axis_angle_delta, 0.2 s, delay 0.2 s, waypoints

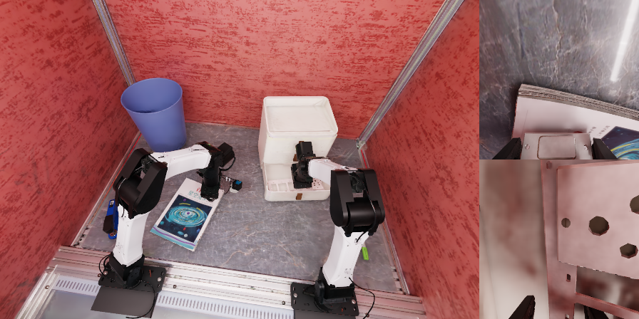R 437 -251 29, 39 -5 -92, -91 -19 -37, 39. L 323 103 42, -1 4 -100, -100 -3 1, 56. Camera -114 -32 821, 62 4 -78, 10 -99 2

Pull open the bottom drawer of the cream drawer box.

right position: 0.0 0.0 -0.2; rotation: -0.17 -0.81 0.57 0.4; gripper: 4.0
left position: 0.0 0.0 -0.1; rotation: -0.17 0.13 -0.98 0.6; gripper: 1.5
